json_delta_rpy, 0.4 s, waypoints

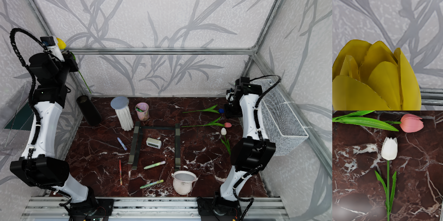R 377 -394 236, 23 -11 -97, 4 -99 13, 48. L 499 370 527, 99 11 8, 11 -99 0, 1. Camera -119 -54 885, 64 0 -77, 0 -100 0

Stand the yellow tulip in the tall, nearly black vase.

{"right": {"position": {"x": -9.7, "y": -3.6, "z": -20.0}, "rotation": {"roll": 0.0, "pitch": 3.1, "yaw": -0.5}, "grip": 0.52}, "left": {"position": {"x": -1.6, "y": 2.4, "z": -3.1}, "rotation": {"roll": -0.2, "pitch": 0.0, "yaw": 0.4}, "grip": 0.00}}
